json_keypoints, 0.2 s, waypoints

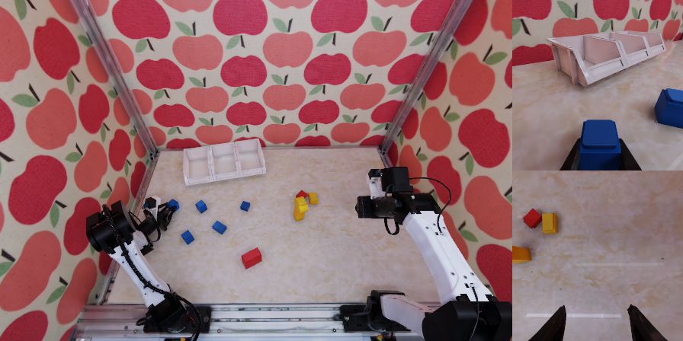R 286 -308 186, 49 0 -87, -2 -100 -1, 59. L 399 412 33, 85 -51 -14, -52 -86 1, 31. Camera -126 43 883, 64 2 -77, 0 -100 -2
{"right": {"points": [227.9, -308.1, 291.0, 286.9, -268.7, 186.5, 285.5, -347.8, 185.8]}, "left": {"points": [298.0, 473.8, 50.2, 386.3, 390.3, 33.4, 412.7, 433.8, 32.8]}}

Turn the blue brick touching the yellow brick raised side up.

{"right": {"points": [227.9, -308.1, 290.9, 287.1, -268.4, 186.4, 285.7, -348.0, 185.8]}, "left": {"points": [299.1, 473.9, 52.0, 381.1, 379.9, 35.7, 420.2, 445.0, 34.0]}}
